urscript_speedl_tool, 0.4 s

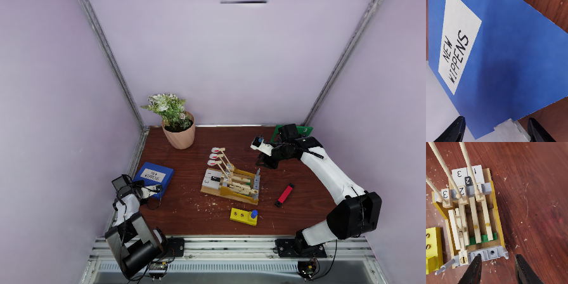R 209 670 447, -57 78 25, 42 1 91, 34. L -373 827 369, -12 82 55, 22 57 -79, 63. Camera 884, -1 77 64, 100 1 0

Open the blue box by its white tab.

speedl(in_tool([0.000, 0.000, 0.000, 0.00, 0.00, 0.00]), a=5) # right
rq_move(153) # right
speedl(in_tool([0.019, -0.066, -0.059, -0.07, 0.06, 0.08]), a=5) # left
rq_move(73) # left
